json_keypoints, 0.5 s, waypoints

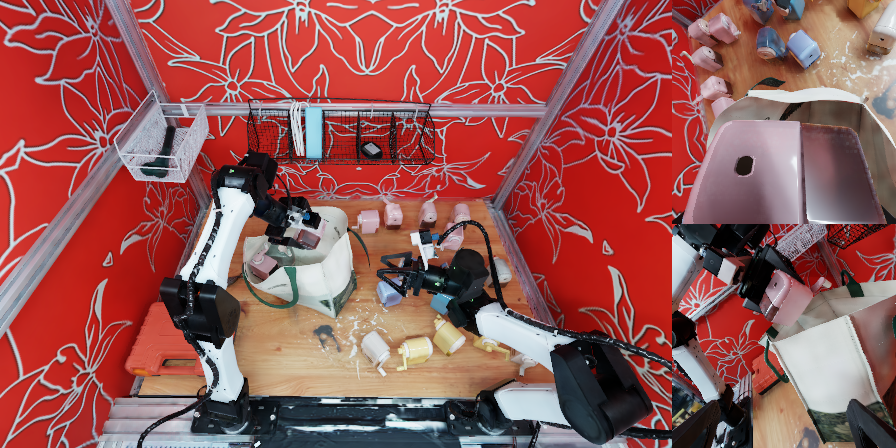R 277 -51 249, 29 96 0, 79 -23 -57, 91. L 361 143 279, 13 -61 -78, -86 32 -39, 78. Camera -135 67 880, 65 0 -76, 0 -100 0
{"right": {"points": [242.4, -166.1, 249.0, 233.3, -38.2, 281.0, 320.3, -64.0, 217.8]}, "left": {"points": [345.7, 216.3, 373.4, 318.3, 159.2, 260.3, 403.2, 127.4, 298.6]}}

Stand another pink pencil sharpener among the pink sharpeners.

{"right": {"points": [205.0, -164.5, 266.4, 164.8, -46.1, 309.9, 256.9, -44.3, 246.8]}, "left": {"points": [284.8, 174.7, 410.6, 277.1, 102.3, 310.9, 319.3, 78.1, 341.9]}}
